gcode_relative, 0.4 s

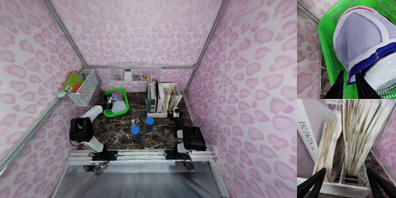R 356 -307 134, 99 10 -8, 10 -99 5, 91. L 448 356 115, 61 21 -76, -7 -95 -31, 26. Camera -110 -68 885, 64 0 -77, -1 -100 -1

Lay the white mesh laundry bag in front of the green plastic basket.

T2 G91 G1 X0.0 Y0.0 Z0.0 A0.0 B-0.3 C0.1 S0.0
